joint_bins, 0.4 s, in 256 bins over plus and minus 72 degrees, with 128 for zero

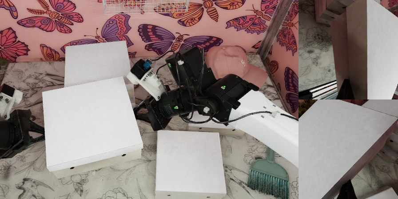R joints 41 87 81 -39 -29 -2, 256 27 278, 15 78 -61, 85 -42 -32, 0. L joints 10 56 68 -77 38 -16, 198 233 279, 45 -56 -70, 11 -74 67, 0. Camera -117 1 803, 62 -1 -78, 0 -100 1

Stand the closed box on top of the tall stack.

120 143 146 133 125 135 0 126 162 156 134 129 128 0
